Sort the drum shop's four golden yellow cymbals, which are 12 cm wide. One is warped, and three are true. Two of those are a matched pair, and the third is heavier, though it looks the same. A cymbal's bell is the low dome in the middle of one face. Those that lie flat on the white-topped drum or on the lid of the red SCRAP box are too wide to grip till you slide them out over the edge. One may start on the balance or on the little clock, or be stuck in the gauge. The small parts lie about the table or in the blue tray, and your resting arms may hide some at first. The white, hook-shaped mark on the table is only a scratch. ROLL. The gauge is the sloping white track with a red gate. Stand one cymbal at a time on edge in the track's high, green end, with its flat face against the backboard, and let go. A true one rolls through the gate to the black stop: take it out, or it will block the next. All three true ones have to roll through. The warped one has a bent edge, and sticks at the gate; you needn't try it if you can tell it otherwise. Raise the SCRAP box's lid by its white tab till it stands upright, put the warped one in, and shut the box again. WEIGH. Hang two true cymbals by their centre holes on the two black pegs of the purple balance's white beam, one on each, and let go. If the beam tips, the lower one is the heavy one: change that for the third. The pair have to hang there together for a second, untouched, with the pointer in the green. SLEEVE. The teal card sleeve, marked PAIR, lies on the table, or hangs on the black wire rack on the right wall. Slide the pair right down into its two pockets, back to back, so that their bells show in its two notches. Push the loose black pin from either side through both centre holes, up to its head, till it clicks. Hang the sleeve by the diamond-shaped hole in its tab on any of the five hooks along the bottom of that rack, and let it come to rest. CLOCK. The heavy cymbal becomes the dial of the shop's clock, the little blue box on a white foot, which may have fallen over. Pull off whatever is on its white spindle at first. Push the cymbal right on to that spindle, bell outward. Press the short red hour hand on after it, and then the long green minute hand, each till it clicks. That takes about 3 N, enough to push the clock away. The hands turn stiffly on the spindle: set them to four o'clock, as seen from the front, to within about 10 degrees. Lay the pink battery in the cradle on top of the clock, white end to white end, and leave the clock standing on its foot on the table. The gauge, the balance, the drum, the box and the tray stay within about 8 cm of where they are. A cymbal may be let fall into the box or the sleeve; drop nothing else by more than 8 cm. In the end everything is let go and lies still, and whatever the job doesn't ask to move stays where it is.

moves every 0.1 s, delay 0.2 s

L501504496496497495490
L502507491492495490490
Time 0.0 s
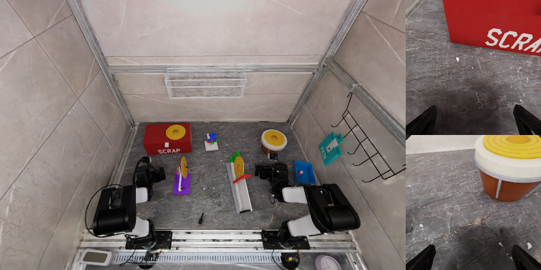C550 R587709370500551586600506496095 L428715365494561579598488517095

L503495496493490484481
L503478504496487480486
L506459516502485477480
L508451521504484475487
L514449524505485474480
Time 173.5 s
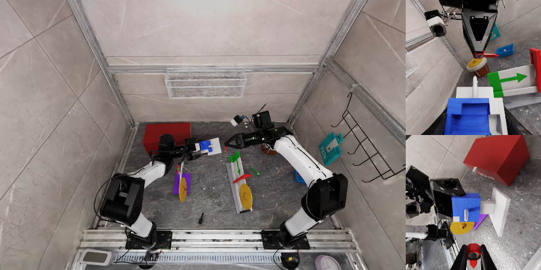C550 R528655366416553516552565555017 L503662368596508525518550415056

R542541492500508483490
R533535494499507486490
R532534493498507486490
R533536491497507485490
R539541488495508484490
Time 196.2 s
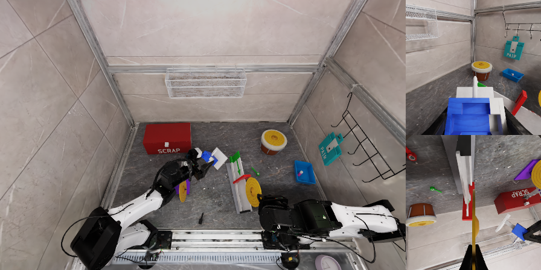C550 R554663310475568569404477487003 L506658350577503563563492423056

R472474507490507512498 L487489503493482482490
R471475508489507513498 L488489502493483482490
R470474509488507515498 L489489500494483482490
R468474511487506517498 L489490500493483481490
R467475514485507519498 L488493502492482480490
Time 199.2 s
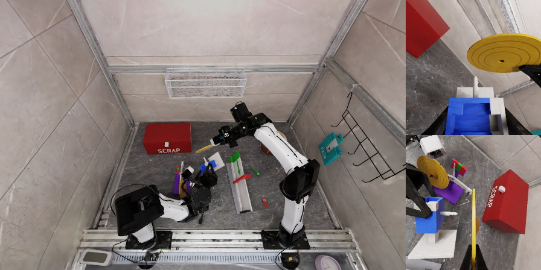C550 R511657368425567501461455581003 L503677351511506599557418498056

R487518491485494509498
R489515491487495508498
R490511490489495508498
R491508489489495508498
R491509490489496507498
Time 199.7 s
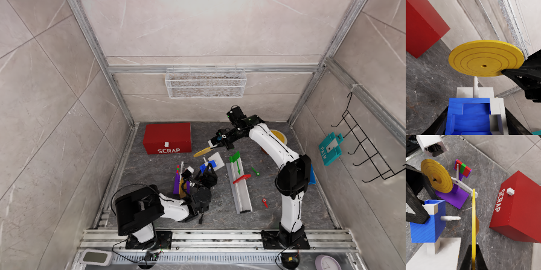C550 R509665368424565492459463584003 L503678351511506599557418499056

R491510490489496507498
R491510489489496507498
R492509489490496507498
R492506489490496507498
R492504489491496507498
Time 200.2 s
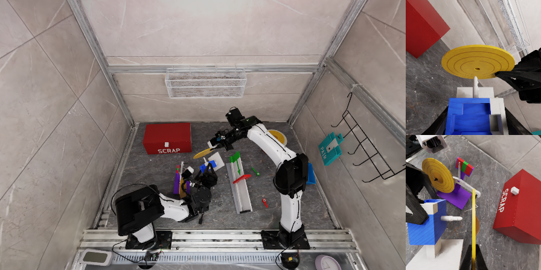C550 R509668368425565490459466584003 L503678351511506599557418499056

R492502489491496508498
R492501489492496508498
R492500489492496508498
R492501489492496508498
R493500490493497507498
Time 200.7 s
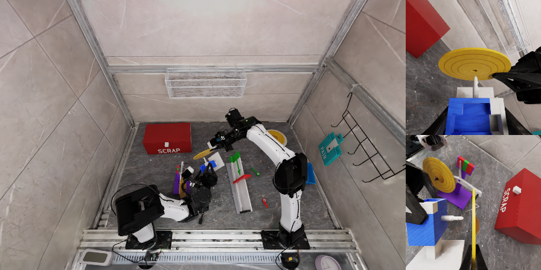C550 R508669368425565488459467585003 L503678351511506599557418499056

R494498492494497506498
R495495495496498505498
R496494496497498504498
R497494498
R499495499
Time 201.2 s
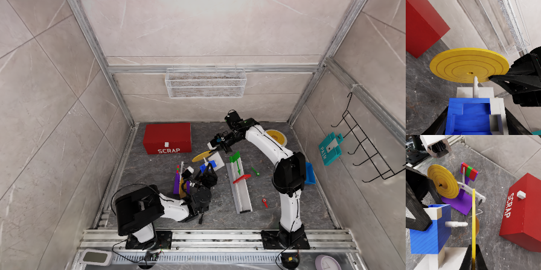C550 R507670366422560482458470586003 L503678351511506599557418499056

R500496500
R500497500
R500498500
hold
hold
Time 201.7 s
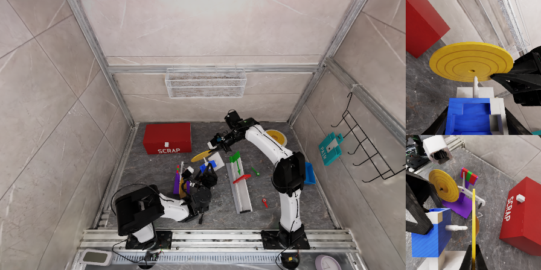C550 R506669365421558481458470586003 L503678351511506599557418499056

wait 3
R501501500
hold
R502500500
R503500500
R504499500
R504499500500501499498
R504498501
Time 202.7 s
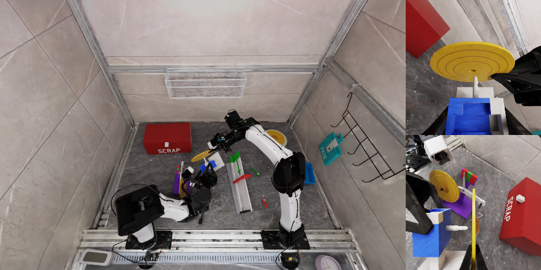C550 R507669365421558481457470585003 L503678351511506599557418499056

R504498501
R504498501
R503498501
R503498501
R503498501
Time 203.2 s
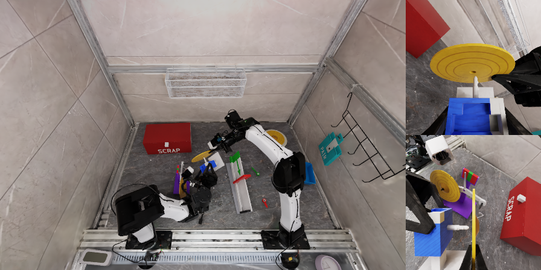C550 R507669365421558481458471586003 L503678351511506599557418499056

R502498501
R502498500
R501498500
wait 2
R500498500
R500498500
R500497500
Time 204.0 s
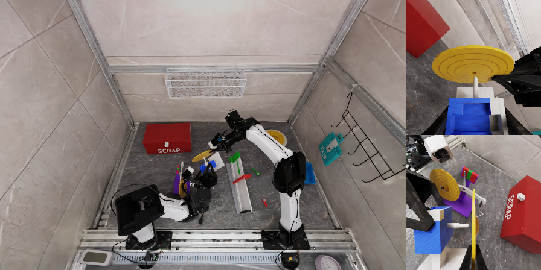C550 R507669365421559481458471586003 L503678351511506599557418499056

R500497499
R500497499
R500497499
R500497499
hold
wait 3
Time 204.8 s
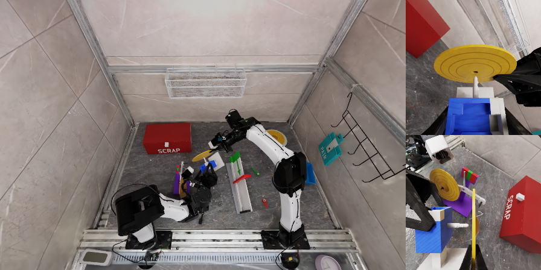C550 R508668365421559482458470586003 L503678351511506599557418499056

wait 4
R500501499
R500501498
R501501497499499500498
R501502497
R501503496
R501503496498499499498
R502503495
R502504496
R501503496
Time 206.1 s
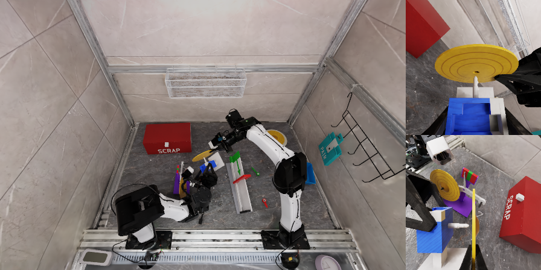C550 R508668365421559482458471586003 L503678351511506599557418499056

R501503497
R501503497
R501503496499498499498
R501503496
R502504496
R502503497
R502503496499498499498
R502504495
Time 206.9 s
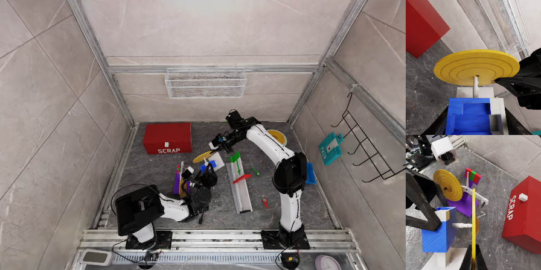C550 R508668364422559480457472586003 L503678351511506599557418499056

R502503495
R501503497
R501503497
R501502498
R501501498
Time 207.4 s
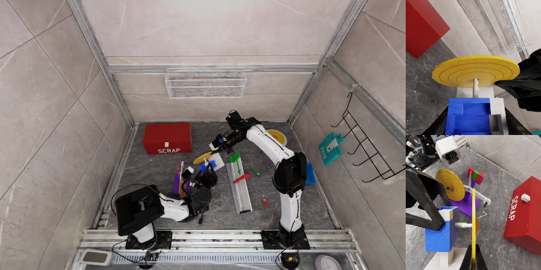C550 R509669363423560479455473585003 L503678351511506599557418499056

hold
hold
hold
hold
hold
R499500501
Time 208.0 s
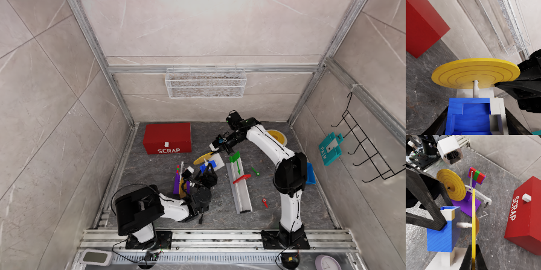C550 R509669362423560478455473585003 L503678351511506599557418499056

R498500502501500501498
R500501500502501502498
R501502498503501502498
R502502494502502502498
R502502494502502502498
R502502495502503502498
R503503494501503502498
R504503493
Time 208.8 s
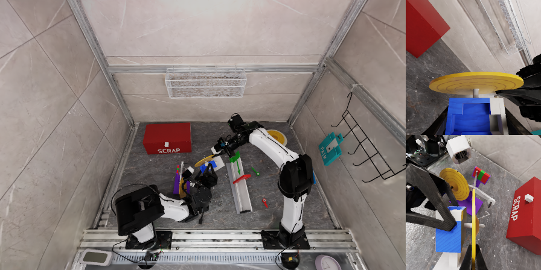C550 R511671359422559481456470584003 L504678351511506599558418499056

R503503494
R502502496
R501502496498501500498
R501503495497501499498 L498499501
R501503496496501499498 L498499501
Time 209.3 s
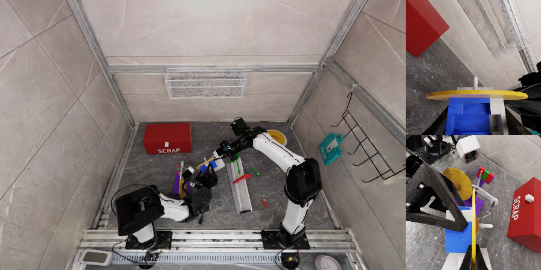C550 R513671356421559483458467584003 L504678350512506599557418498056

R501503496496501499498 L498499501
R500502498496501499498 L498499501
R500502500496501499498 L498499501
R499501501496501499498 L498499501
R498500503497501499498 L498499501
R498500503497501499498 L498499501
R498501503497501499498
R498502503497501499498
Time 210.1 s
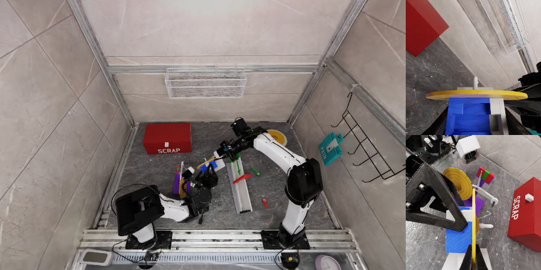C550 R513671356421559483458467585003 L504678350512506599557418498056

R498502503497501499498
R498502503497501499498
R498502503497501499498
R498502503497501499498 L498501501
R498503503 L499502500
R498503502 L499502500
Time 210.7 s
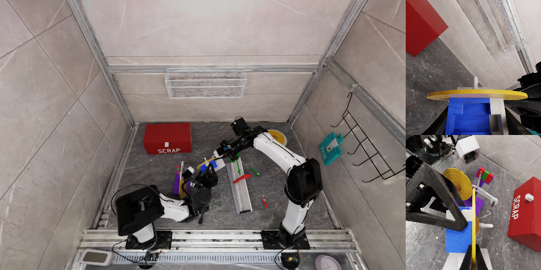C550 R513671356421559483458468585003 L504677350512505599556417497056

R499503501 L500502499
R499502501
hold
hold
hold
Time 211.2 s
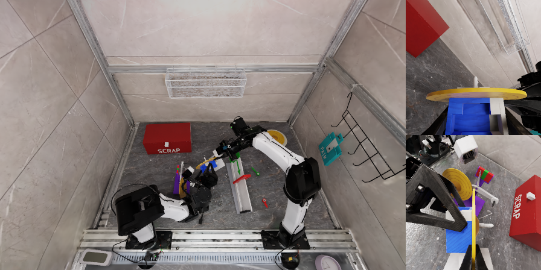C550 R513671356421559482458471586003 L504678351512506599557418498056

hold
R500501500500500500520
R500500500500500500520
R500501500500500500515
L504498499
R502500498499499500500 L505498499500503499490
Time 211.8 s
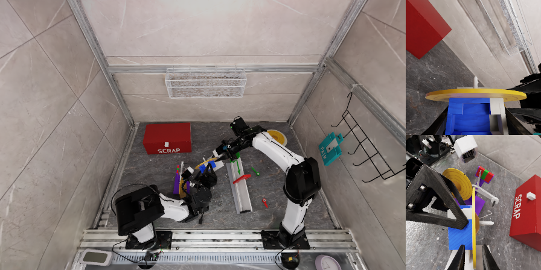C550 R512671356421559482458471586022 L503678351509506599558419500056

R505500496498498500500 L505498499500503499490
R512496496498498499500 L504498500500503499490
R518492497498498499500 L504497500
R527488504499502498500 L503497500
R534486509500505498500 L502497500
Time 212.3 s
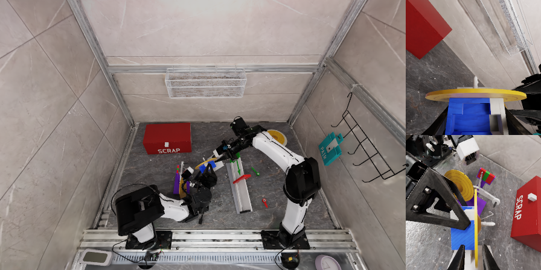C550 R513670356422559481458472586022 L503678351510506599558419499056

R541489506499509497500 L501497500
R545491502497512497500 L500497500
R542492496498512497500 L499497500
R543496492496514496505 L499497500
R544501491494516495505 L500498500
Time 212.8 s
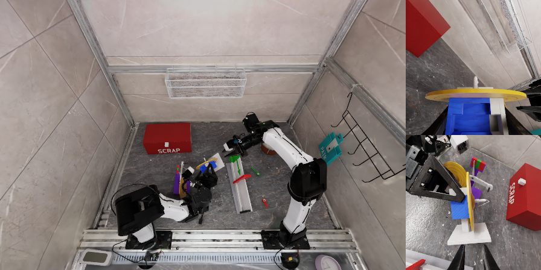C550 R528667361420560490469474592022 L504678351512507599558419499056

R542505493493516495500
R544509492492517494500
R544512490491518493500
R537512490492516493500
R538512488492518492500
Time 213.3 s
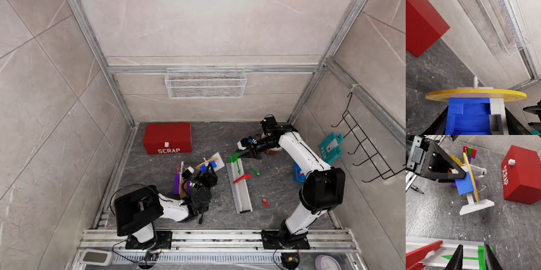C550 R544668359421561501489484598026 L504678351512506599558418499056

R539515486491519491500
R533514487492516492500
R534516487492517491506
R535519484491519491506
R529517485493516492500
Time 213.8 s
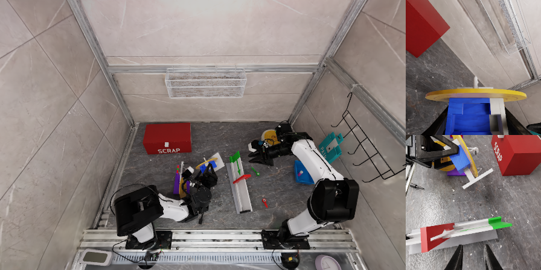C550 R557671356425566510509495599029 L504678351512506599558418499056

R531518485493518491500
R531520484492519490500
R534526478489523489500
R536528477488525488500
R532528477488525487506
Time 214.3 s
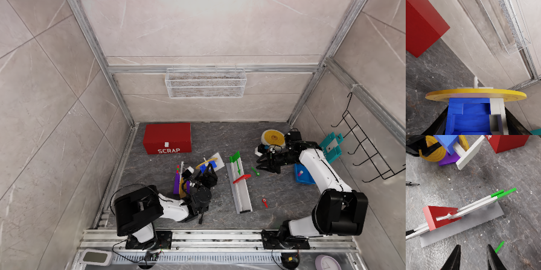C550 R568678350434572519532505594032 L504678351512506599558418499056

R531529477488525486506
R528530478489526486505
R527530478489527486500
R525530478489528486500
R524530479489528485500
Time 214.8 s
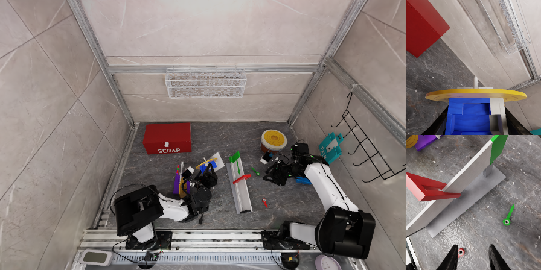C550 R576688340449583524559514579039 L504678351512506599558418499056

R521530480490528485500
R519530480490528484500
R516529482491528484500
R515529483492529484500
R512528485493528485500
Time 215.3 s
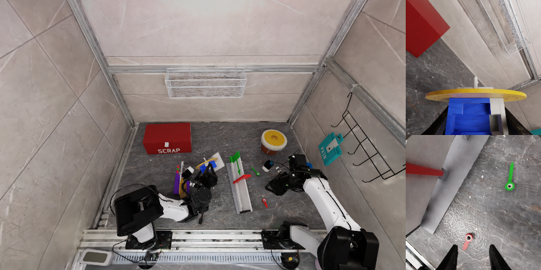C550 R580698331469592524582514555039 L504678351512506599558418498056

R510525487495526485500
R509521490497523486500
R510515495499518489500
R510512497500513490500
R508510497500509492500
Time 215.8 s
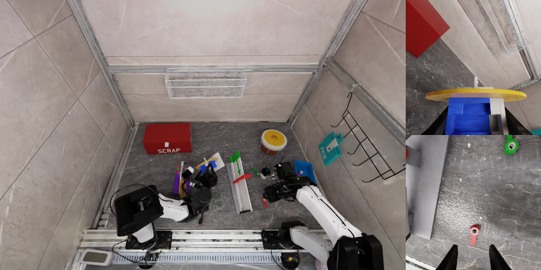C550 R579706325484597519594508534039 L504678351512506599558418498056

R506510496500505492500
R505511495499503493500
R505511495499502493500
R505511495499502493500
R505510496500502493500
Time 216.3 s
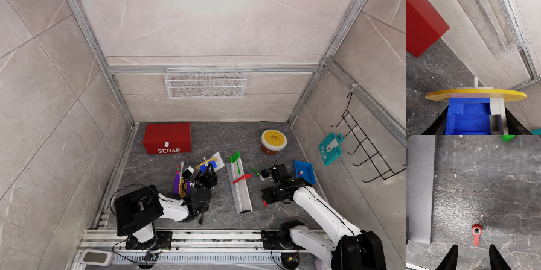C550 R578709323489598517596506527039 L504678351512506599558418498056

R507507497501502493500
R508506499501501494500
R509505500502501494500
R509504500502501494500
R509504500502501494500
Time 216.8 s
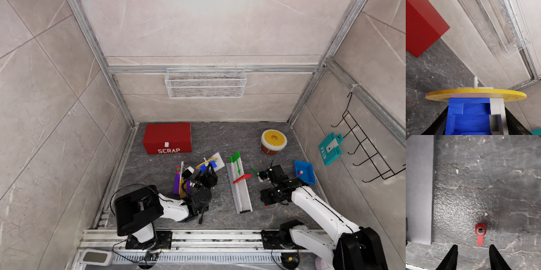C550 R577710322491598515596505526039 L504678351512506599558418498056

R509504499502500494500
R508503500502500495500
R505501501502500497500
R503500502
hold
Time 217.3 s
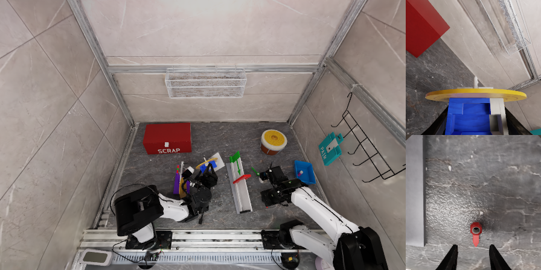C550 R579711322495599516597500525039 L504678351512506599558418498056

hold
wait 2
R499501502
R498501505502500501500
R498506506
R498510506
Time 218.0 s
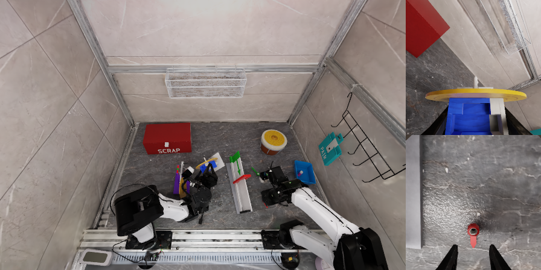C550 R579711323496598518597499525039 L504678351512506599558418498056

R498514505
R498515505
R498514504
R499513504
R499511503500500500500
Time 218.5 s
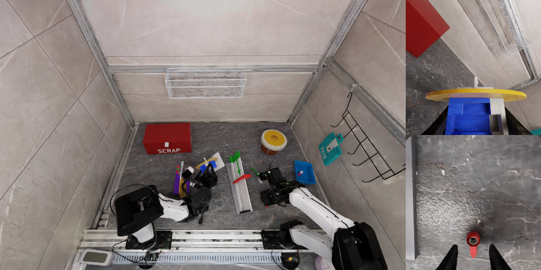C550 R579716323496598518597499525039 L504678351512506599558418498056

R499510501499500500500
R499507501
R500505500498500500500
R500503500
hold
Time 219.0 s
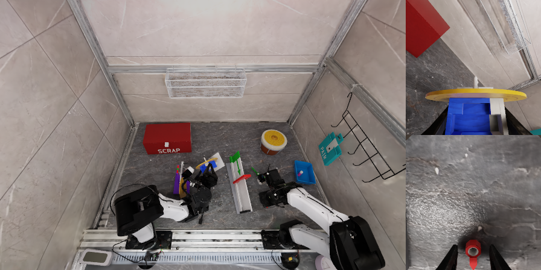C550 R579720324496598518597499525039 L504678351512506599558418498056

hold
hold
R499500500500499500460
R499499500500499500460
R499499501500500500484
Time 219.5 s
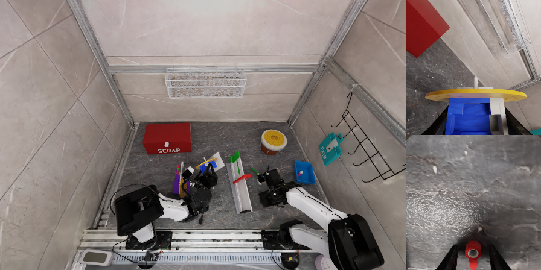C550 R579720323497599517597499525017 L504678351512506599558418498056

R499499501500500500484
R499499501500500500483
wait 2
R500499500
hold
R501498496498500500490
R502496492496500499490
R502488491496500499490
R502481492497500499490
R500475498500500500490
R499474501501500501490
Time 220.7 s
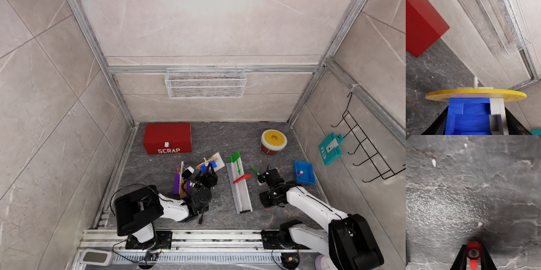C550 R580719322498599514597499525017 L504678351512506599558418498056

R500480501501500501490
R500486501501500501490
R500493498
R500496498
R501497499
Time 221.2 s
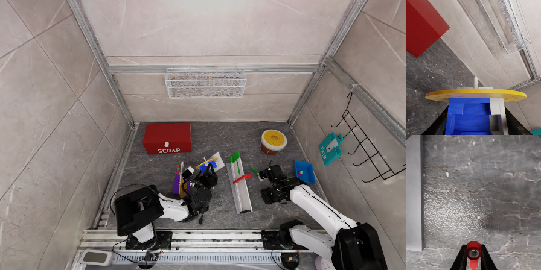C550 R579711324497599517597499525017 L504678351512506599558418498056

R500497500
R500496500
R500497500
R500498500
hold
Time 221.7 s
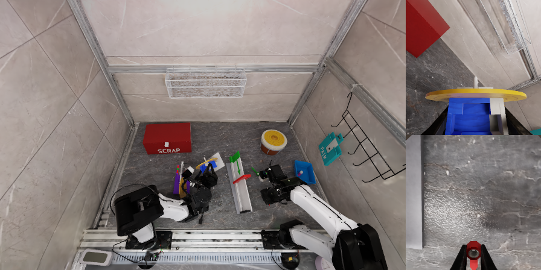C550 R579710323497599517597499526017 L504678351512506599558418498056

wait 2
R496498499501499502490 L504503499499504504490
R493496499502499505490 L508506497498509509490
R488489498507495507490 L510507494497514514490
R484483497511491509490 L509507492496519519490
R481479496515486508490 L506504489496521520490
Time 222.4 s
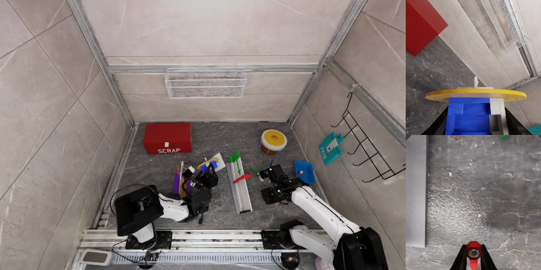C550 R578709324495598519597500526017 L505678350515507599560420497056

R480479495515483507490 L503504488496523521490
R480482493514481505490 L505506486496524522490
R481483493513480504490 L505509485496526522490
R481483494514478504490 L506510483497527522490
R481482495514478503490 L506510482497528521490
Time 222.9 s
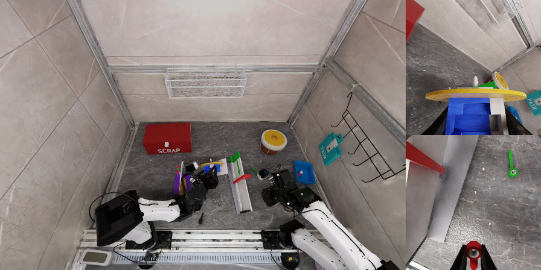C550 R571697324480590540590501543017 L509676347538515591570431482056

R481480496514477503490 L507508480498529519490
R479479497514476503490 L507505479499530517490
R479475498516475504490 L508500479500530515490
R478470499517474505490 L509495479501531512490
R477467499518473506490 L511489480503532509490
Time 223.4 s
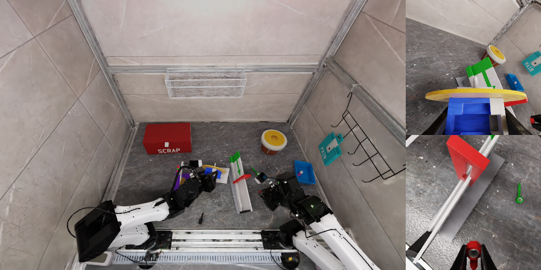C550 R566689322465580548576494565017 L510678342560528574574445461056

R476466499518473506490 L511483480504533507490
R476466499518473506490 L511481479505533505490
R476466499519473506490 L511479477505534503490
R476465500519472507490 L510479477506534501490
R476465499519472507490 L509479476506534499490
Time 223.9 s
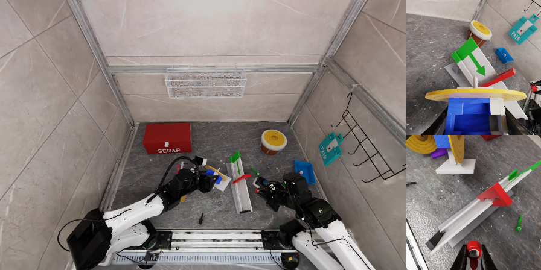C550 R560680320447570548553483583017 L511677338578538551563453438056

R475465499519471508490 L509481477506534498490
R475467499518471508490 L510483477506534497490
R475469499518471508490 L509484477506534495490
R475469499517470508490 L507483477506533493490
R474470500517470509490 L506482477506533491490
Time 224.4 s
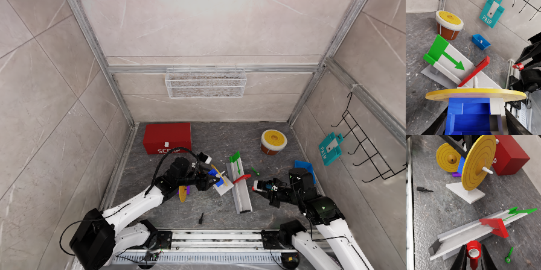C550 R553669319430558541527469591017 L514671334591536522538456418056

R474471501516470510490 L506481477505532489490
R473474501515471511490 L505481477505532486490
R473476501514471512490 L504481478505531485490
R471479503513471513490 L503485482503526486490
R472481505512473514490 L502486486502521488490
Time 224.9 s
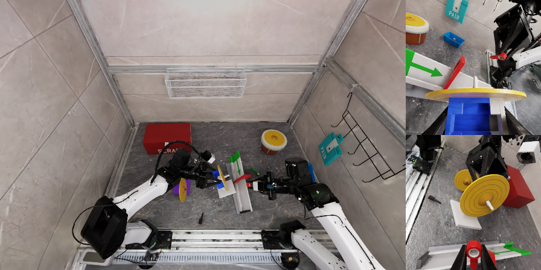C550 R545661321414546521497456590017 L517668330596526490502458409056

R477485502510478512490 L500488488502516490490
R481489502507483511490 L498489490501511492490
R484491501505487509490 L497490491501508494490
R484494502502488508490 L497492492500506495490
R486497502500490507490 L497494493500506497490
